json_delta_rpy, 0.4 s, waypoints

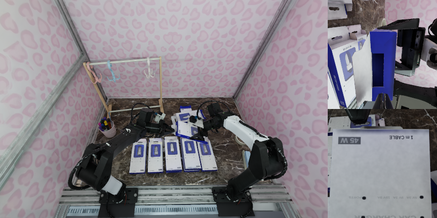R 303 -107 160, 5 74 -67, 100 -8 -1, 89. L 285 14 201, 6 -94 -34, 1 -34 94, 0. Camera -119 65 876, 64 -1 -77, -1 -100 0

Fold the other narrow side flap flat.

{"right": {"position": {"x": 4.8, "y": -7.2, "z": 1.2}, "rotation": {"roll": 0.0, "pitch": 0.0, "yaw": -1.0}, "grip": 0.89}, "left": {"position": {"x": 16.1, "y": 5.7, "z": 9.3}, "rotation": {"roll": -1.7, "pitch": -1.7, "yaw": 2.7}}}
